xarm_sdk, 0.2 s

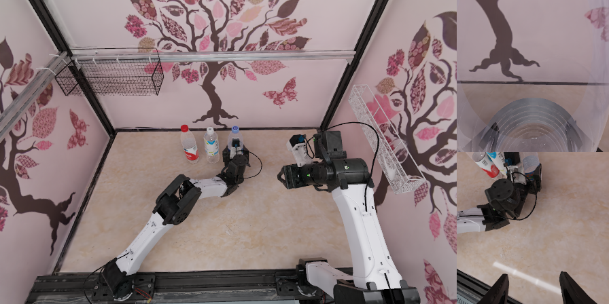R 252 -239 287, 49 36 -79, 31 -93 -22, 57. L 542 -88 89, 100 -1 -10, -1 -100 2, 66. Camera -141 -46 881, 64 -1 -77, -2 -100 -1
right.set_servo_cartesian([252.1, -239.3, 286.5, -164.2, -34.4, 9.2])
right.set_gripper_position(522)
left.set_servo_cartesian([542.4, -88.0, 88.9, 170.2, -84.3, 9.4])
left.set_gripper_position(606)

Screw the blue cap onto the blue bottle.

right.set_servo_cartesian([255.0, -239.2, 286.3, -164.4, -34.8, 10.0])
right.set_gripper_position(529)
left.set_servo_cartesian([544.1, -83.0, 77.6, 180.7, -82.9, -0.3])
left.set_gripper_position(507)
